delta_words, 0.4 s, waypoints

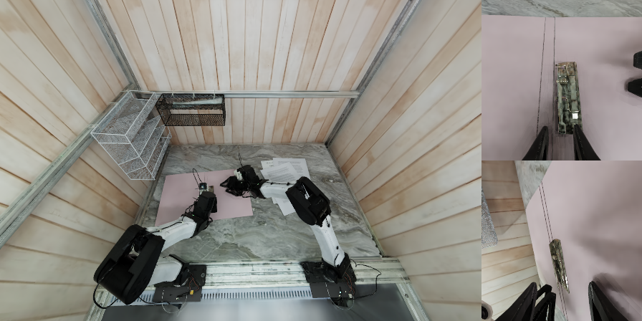R -87 761 434, -85 49 19, 48 87 -11, 53. L -171 765 363, -7 66 75, 99 -2 12, 26. Camera 802, 0 77 63, 100 0 0

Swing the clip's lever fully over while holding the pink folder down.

R left 1 down 12 away 1 tipright 1 close 1 L left 2 up 2 away 3 tipaway 1 tipleft 1 close 1
